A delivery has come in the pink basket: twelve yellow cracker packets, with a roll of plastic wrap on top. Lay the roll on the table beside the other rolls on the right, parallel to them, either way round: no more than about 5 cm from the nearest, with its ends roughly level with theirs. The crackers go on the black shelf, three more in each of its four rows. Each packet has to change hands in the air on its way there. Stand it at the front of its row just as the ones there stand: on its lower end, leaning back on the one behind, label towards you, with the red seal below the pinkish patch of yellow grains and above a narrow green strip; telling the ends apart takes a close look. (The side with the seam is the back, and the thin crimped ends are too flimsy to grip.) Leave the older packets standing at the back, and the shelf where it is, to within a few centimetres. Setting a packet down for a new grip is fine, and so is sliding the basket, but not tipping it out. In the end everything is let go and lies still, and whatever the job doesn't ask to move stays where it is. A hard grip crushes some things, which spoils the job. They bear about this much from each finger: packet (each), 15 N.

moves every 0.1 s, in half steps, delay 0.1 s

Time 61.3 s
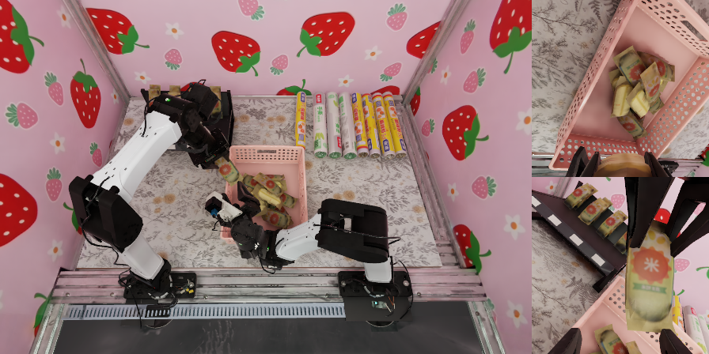C559 R478687351469507595576441529060 L470675368532594509583467546032

R559514533461512479495 L471508589520520526500
R556522539456512474495 L468510593524522529500
R555532531454508470495 L467510597526522531500
R556538523453506466500 L467510603528522531500
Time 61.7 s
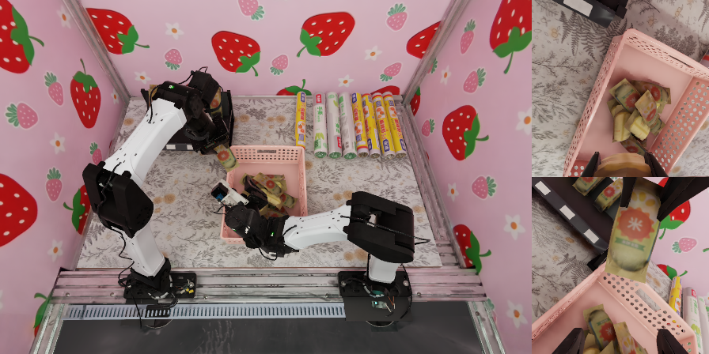C559 R484687356476525594573441535055 L467675380525596515589471536032

R558538512451506466500 L468508609530522530500
R559532506451506466500 L468508611530522530500
R560526496451506468500 L467508613533524532500
R561526490453506468500 L469508613533524532500
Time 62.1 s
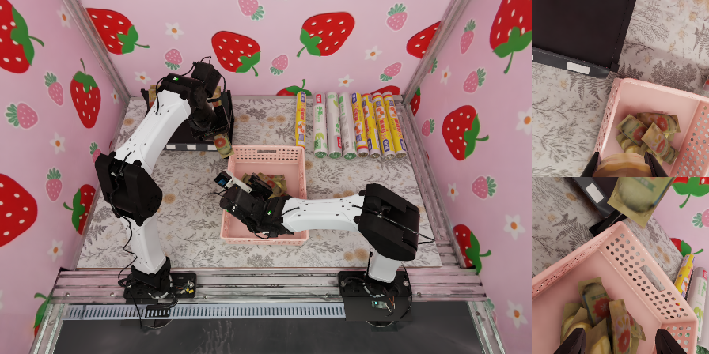C559 R489691360484549586565439546054 L464676394516595526594477524032

R564528481453506466500 L469506615533522532500
R565532475453508464500 L469504617533522532500
R566536469451508462500 L467504619534522530500
R568542463450508460500 L467506617532522530500
